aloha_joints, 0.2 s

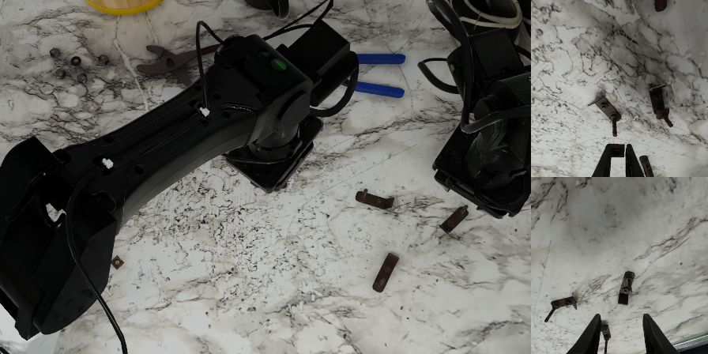R joints 16 93 66 -62 -1 52, 269 -222 79, 0 1 -100, -57 -82 -1, 37. L joints -44 122 100 -64 0 -96, 309 7 62, 5 -5 -100, 78 -62 7, 12. Camera -1 9 858, 35 2 -94, 1 -100 -1
[-0.763, 2.137, 1.747, -1.110, 0.005, -1.669, 0.13, 0.288, 1.626, 1.147, -1.079, -0.011, 0.900, 0.41]

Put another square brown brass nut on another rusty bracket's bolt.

[-0.766, 2.157, 1.735, -1.090, 0.006, -1.673, 0.00, 0.288, 1.626, 1.147, -1.079, -0.011, 0.900, 0.42]
